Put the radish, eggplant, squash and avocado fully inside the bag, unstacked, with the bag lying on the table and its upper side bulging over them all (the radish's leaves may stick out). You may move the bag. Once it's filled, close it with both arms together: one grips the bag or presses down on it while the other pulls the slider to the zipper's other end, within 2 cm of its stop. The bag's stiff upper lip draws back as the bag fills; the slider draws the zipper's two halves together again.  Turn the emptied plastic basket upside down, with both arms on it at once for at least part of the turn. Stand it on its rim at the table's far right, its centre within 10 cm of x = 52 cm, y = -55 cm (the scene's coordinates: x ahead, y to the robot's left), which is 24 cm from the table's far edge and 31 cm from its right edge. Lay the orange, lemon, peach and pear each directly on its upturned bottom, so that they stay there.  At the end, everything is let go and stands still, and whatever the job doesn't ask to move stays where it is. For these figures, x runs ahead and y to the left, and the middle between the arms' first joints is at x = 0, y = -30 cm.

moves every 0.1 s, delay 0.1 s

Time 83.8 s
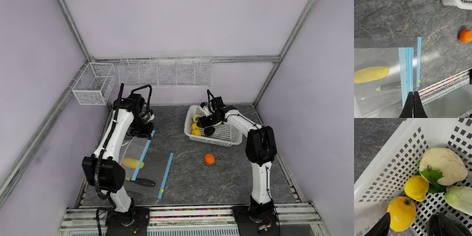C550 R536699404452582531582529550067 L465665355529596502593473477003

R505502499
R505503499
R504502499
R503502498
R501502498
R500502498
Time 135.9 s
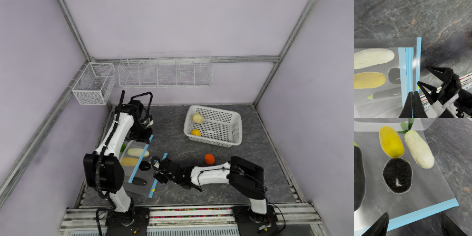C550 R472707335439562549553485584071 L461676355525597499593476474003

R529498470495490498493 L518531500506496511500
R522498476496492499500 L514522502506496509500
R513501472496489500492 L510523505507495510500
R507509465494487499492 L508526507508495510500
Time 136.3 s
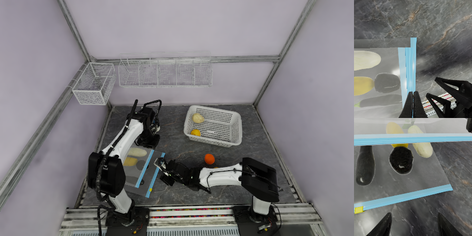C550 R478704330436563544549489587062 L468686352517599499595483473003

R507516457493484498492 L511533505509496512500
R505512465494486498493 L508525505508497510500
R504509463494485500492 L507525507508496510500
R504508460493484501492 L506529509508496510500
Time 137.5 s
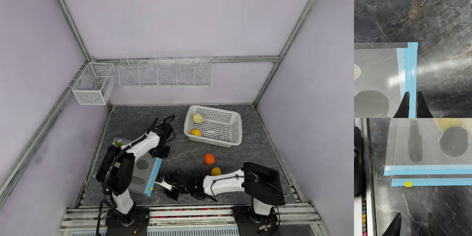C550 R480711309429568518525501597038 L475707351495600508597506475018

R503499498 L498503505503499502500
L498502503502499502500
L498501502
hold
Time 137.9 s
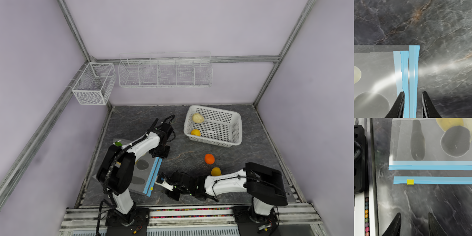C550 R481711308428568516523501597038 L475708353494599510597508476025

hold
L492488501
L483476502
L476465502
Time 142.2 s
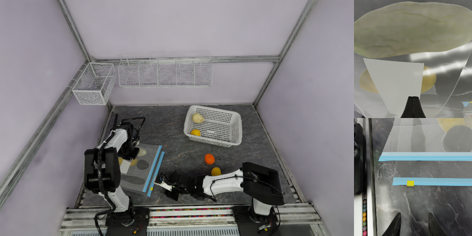C550 R478713309429569516523501597038 L433708344494599487597503476000

R474509500 L501514496497500497500
R475506500500501503500 L501514496497500497500
R473507501500501503500 L501514496497500497500
R477509500 L501514496497500497500
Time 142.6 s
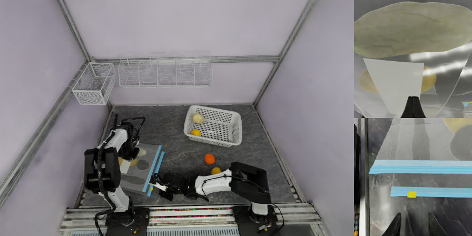C550 R472716309429569516522501597038 L433708344494599487597503476000

R481509500 L501514496497500497500
R483508500 L501514496497500497500
R485508501 L501514496497500497500
R486509501 L501514496497500497500
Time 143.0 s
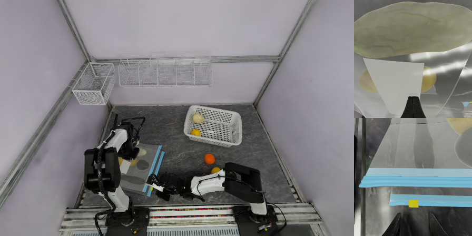C550 R468719309429569515522501597038 L433708344494599487597503476000

R487510501 L501514496497500497500
R487509501 L501514496497500497500
R488506500500502502495 L501514496497500497500
R489503500500502502495 L501514496497500497500
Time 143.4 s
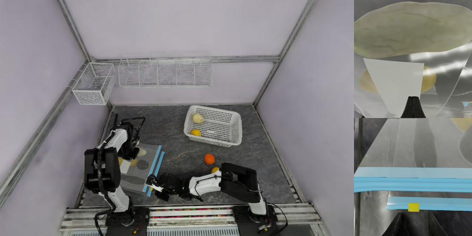C550 R467721310429569515522501597037 L433708344494599487597503476000

R491503500500501501490 L501514496497500497500
R491503500500501501490 L501514496497500497500
R491503500500501501490 L501514496497500497500
R491504500500501501490 L501514496497500497500
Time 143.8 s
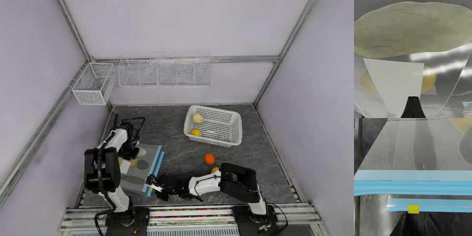C550 R467721310429568516523501597024 L433708344494599487597503476000

R493504499500501501490 L501514496497500497500
R497503499500501500491 L501514496497500497500
R498503499500500500492 L501514496497500497500
R499503499500500500493 L502514496497501497500
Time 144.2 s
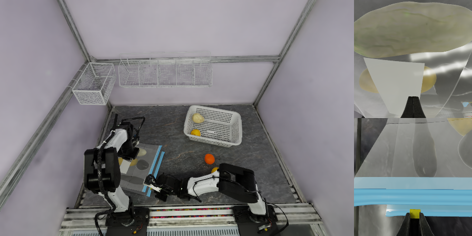C550 R465721310428568517524501597014 L433708345494599488597503477000

R499503499500499500495 L502514496497501497500
R499503499500499500495 L502514495497501497500
R500503499500499500505 L502514495497500497500
R500503500 L502514495497500497500
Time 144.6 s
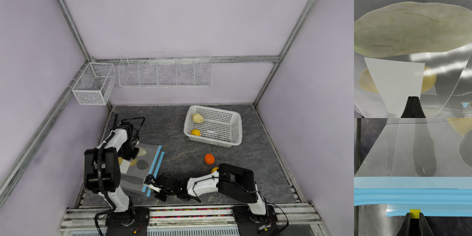C550 R465721310428567518525501597014 L433708345494599488597503477000

R500503500 L502514495497500497500
R500503500 L502514495497500497500
R501503500 L503514495497501497500
R501503500 L503514495497501497500
R501503500 L503514495497500497500
R501503500 L503514495497500497500
R501503500 L503514495497500497500
R501503500 L503514495497501497500
R501503500 L503514495497501497500
R501503500 L503514495497501496500
R501503500 L503514495497500496500
R502501506 L503514495497500496500
R503500513500501500500 L503514495497500497500
R506500523 L503514495497500497500
R508499530 L503514495497500496500
R511500542 L503514495497501496500
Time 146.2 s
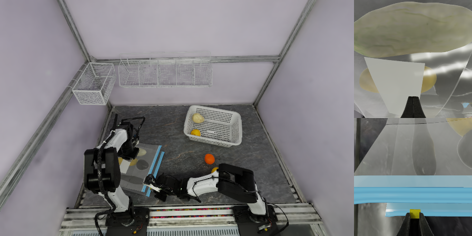C550 R465721311428567517525502597014 L432708345493599488597504477000

R513500551 L504514494496501496500
R515500558 L505514492495501496500
R517500561501503499500 L506514489494501495500
R519500562501504499500 L507514487493501494500
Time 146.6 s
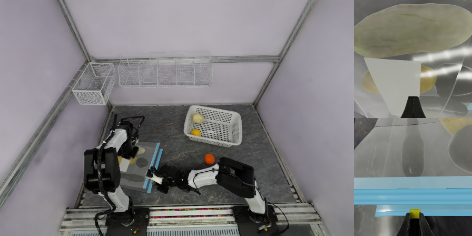C550 R466721320426566513520503598014 L431708347491599492597507477000

R520500563501506498500 L508514485492501494500
R521500564501507498500 L509514483491501493500
R522500564501507498500 L509514482491501493500
R522500560501507498500 L509514482491501493500
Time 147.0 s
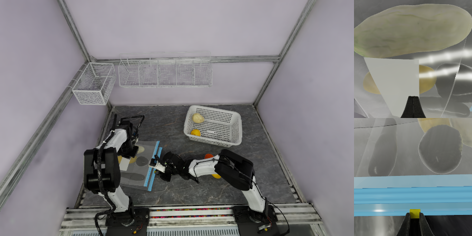C550 R468721334426566512519503598014 L431708349490599494597508477000

R522500557500506497500 L509514482491501493500
R523500556500506497500 L509514482491501493500
R523500553500506497500 L509514482491501493500
R521500544500506497500 L509514481491501493500
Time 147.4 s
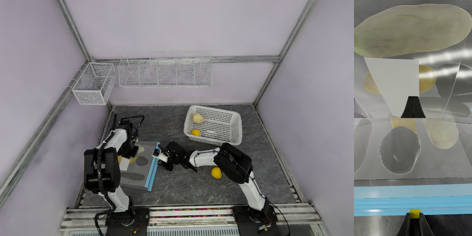C550 R471721348425565513519503598014 L431708349490599494597508477000

R521500539500506497500 L509514481491501493500
R520500535500506497500 L509514481490501493500
R520500533500506497500 L509514481490501493500
R520500531500506497500 L509514481490501493500
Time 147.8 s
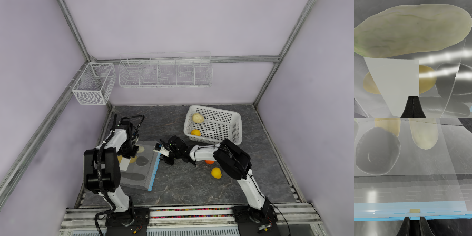C550 R472721356425565513519503598014 L431708349491599494597508477000

R519500527500506497500 L509514481490501493500
R519500525500506497500 L509514481490501493500
R519499525500506497500 L509514481490501493500
R519500525499506497500 L509514481490501493500
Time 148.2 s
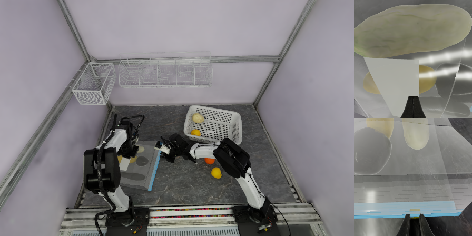C550 R472721359425565513519502598014 L431708349491599494597508477000

R519499526499506497500 L509514481490501494500
R519499524499506497500 L509514481490501494500
R518500521499506497500 L509514481490501493500
R518500518499506497500 L508514481490500494500
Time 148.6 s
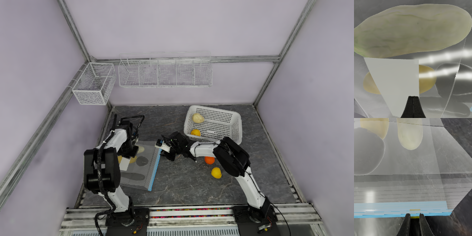C550 R473721362425565513519502598014 L431708349491599494597508477000

R518500517499506497500 L509514481490501494500
R517500515499506497500 L509514481490501494500
R517500515499506497500 L508514481490501494500
R515500513499506497500 L507514481490500494500
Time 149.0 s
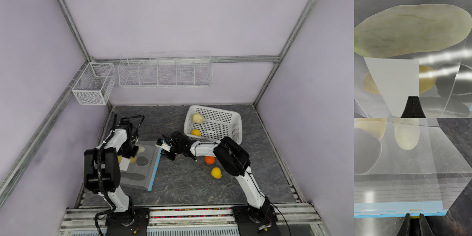C550 R474721363425565514520502598014 L431708349491599494597507477000

R514500510499505497500 L507514481490500494500
R511500507499504497500 L507514481490501495500
R509501503499503497500 L507514481490501495500
R504500498499502497500 L505514481490501496500
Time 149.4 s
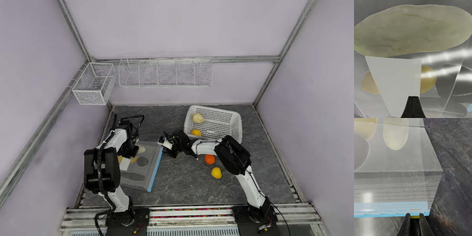C550 R476721367426565516523502597014 L432708349493600494597506477000

R503500496499501497500 L505514481490501496500
R503500496 L505514481490501496500
R502501497 L504514481490501496500
R501502498 L504514481490501497500
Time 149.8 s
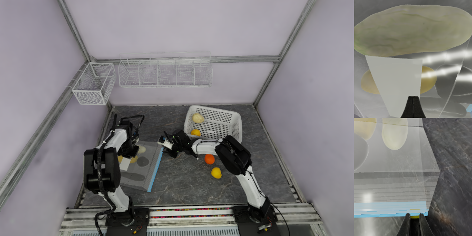C550 R477721367427566516524502597014 L432708349493600494597505477000

R501502498 L504514481490501497500
R500502498 L504514481490501497500
R500502498 L503514481490501497500
R500502499 L503514481490501497500
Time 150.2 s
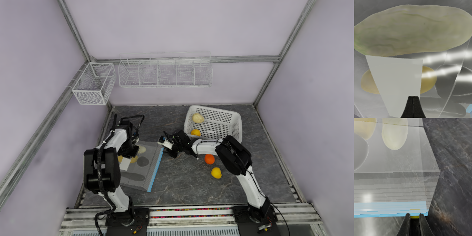C550 R477721367427567516524502597014 L432708349494600494597505477000

R500502499 L503514480490501497500
R500502499 L503514480490501497500
R500502499 L503514480490501497500
R500502499 L504514480490501497500
L504514480490501497500
L504514480490501497500
L503514480490501497500
R500502499500500500522 L503514480490501497500
R500502499500500500522 L503514480490501497500
R498499499500499501514 L504514480490501497500
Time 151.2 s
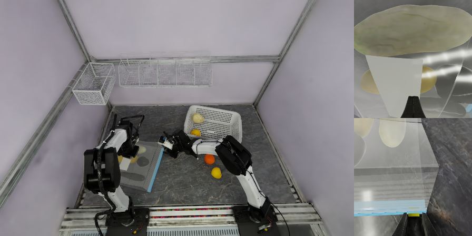C550 R478721367429568518526501596028 L432708349494600494597505477000

R496499495499497502500 L504514480490501497500
R495499494499496503500 L504514480490501497500
R495499494499496503500 L503514480490501497500
R497483487499496502500 L503495480490501497500
R499468479500497502500 L503477480490501497500
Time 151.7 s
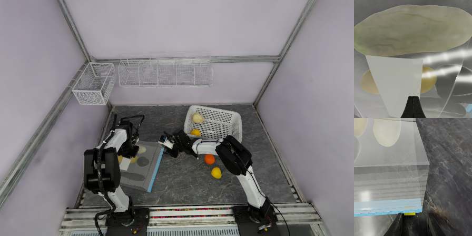C550 R479721368430569520528501596035 L432708349494600494597505477000

R499452475500497502506 L504460479490501497500
R496437476501497504506 L503446484493501497500
R489426478503497506512 L503437488496501497500
R488426477503497506509 L503434486497501497500
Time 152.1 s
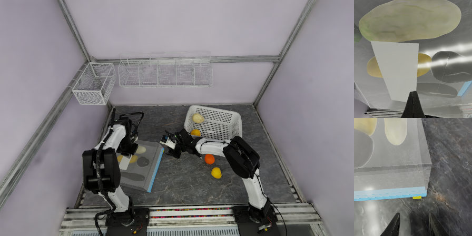C550 R483713363432571518528502596043 L432699347494599489597503477000

R489448482502497505500 L504452484496501497500
R488466489501497505500 L504472482496501497500
R487477495501497505500 L504487482495501497500
R486479498502498506500 L504491487496501497500
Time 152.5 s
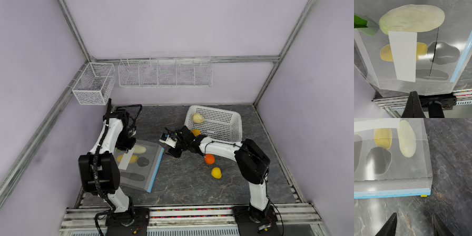C550 R484702358433572518528502596049 L432687347494599488597503477000

R484477499503497507500 L503491490498501497500
R483475500504497508500 L503492493
R483476500504497507500 L503492495
R486480499503498507500 L502493498
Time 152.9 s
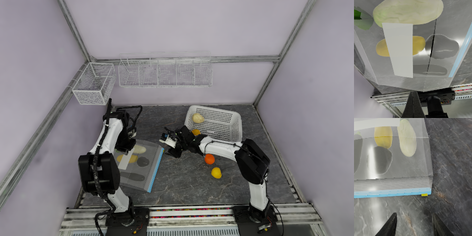C550 R482701358432571518527502596049 L433686344495599484597501476000

R490485499502498505500 L501495500
R495491500501499504500 L500498500
R498493500
R499494501
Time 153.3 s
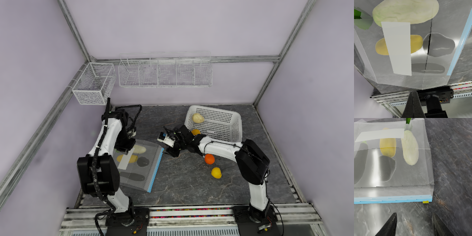C550 R480698358429568518526502597049 L433684344497599486597500476000

R500496501
hold
R501502500
R501503500
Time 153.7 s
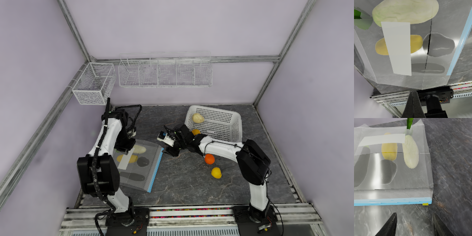C550 R480696358428567518526502597049 L433684344497599486597500476000

R501503500
R501503500
R501503500
R501502500
R501503500
R501503500
R501502500
R512497510502501497505
R522492520503502495505
R530487526505502493500
R527486523505502494500
R527483523506502494505 L503501505504503499514
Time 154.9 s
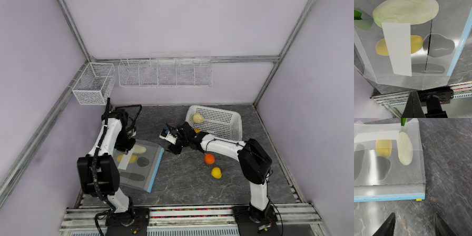C550 R484695363430568520528500596054 L433684344497599486597500476000

R528484523506501492505 L507501509507506497506
R532483527506502491500 L510500513511509496500
R527488521505501492500 L509499512509508496500
R531489522505502491505 L510499514510509496500
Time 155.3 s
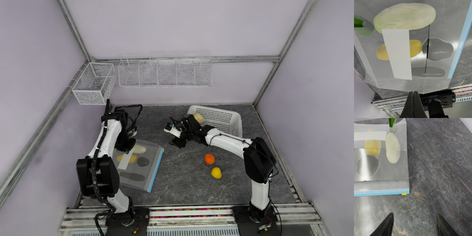C550 R492689372433569527530493595058 L434685346498600493596500472002

R532489521505502490505 L512501516511511495500
R535486526505502489500 L514501517513512494500
R528489521504502491500 L512500515510510495500
R531493522504502491506 L513498517511511495505
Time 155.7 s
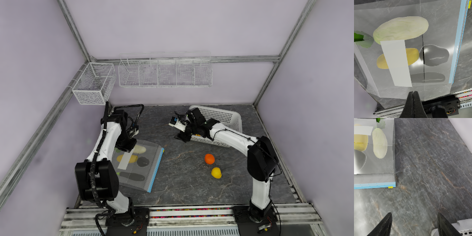C550 R498685378437571531532487594063 L436685348501600500594499465002

R533500522503501489506 L514499519512512495505
R538500526504502488500 L516500520514513494505
R530501522503502490500 L514498516512510495500
R531512523502501489505 L514497518513511495500
